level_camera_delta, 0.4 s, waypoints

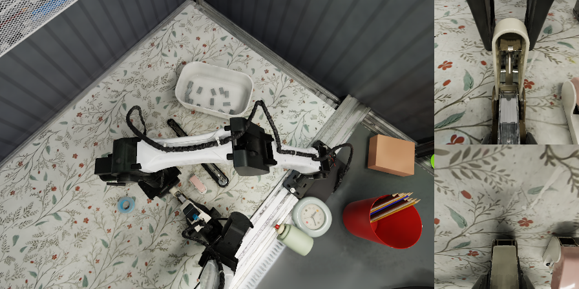R -132 694 67, 20 96 -21, 71 0 70, 22. L -84 748 18, -65 40 65, 71 1 70, 27. Camera 760, 0 96 27, 100 0 0

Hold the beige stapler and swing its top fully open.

R479504514507501510498 L502512495495503498494
